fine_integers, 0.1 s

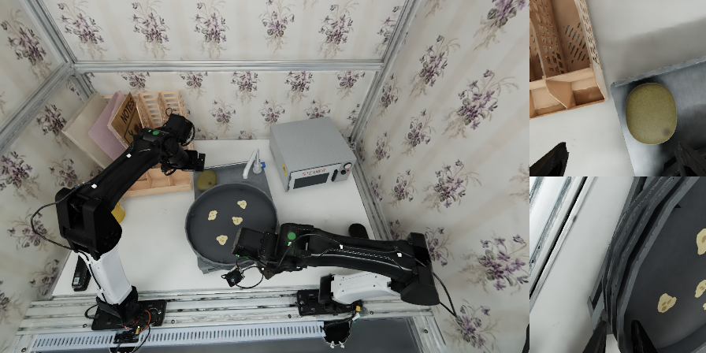R 103 -88 160, 35 21 -91, 78 48 41, 19. L 425 145 190, 43 -4 -90, -11 -99 -1, 88. Camera -151 -71 844, 62 -6 -78, -7 -100 2
10336,-8772,16016,14045,25254,5336,1896,42465,14489,18975,30418,-1661,6898,8760

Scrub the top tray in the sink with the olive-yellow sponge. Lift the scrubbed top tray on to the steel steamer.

10363,-8693,16054,14019,25212,5460,1952,41066,13058,17095,30938,-1460,4736,8760
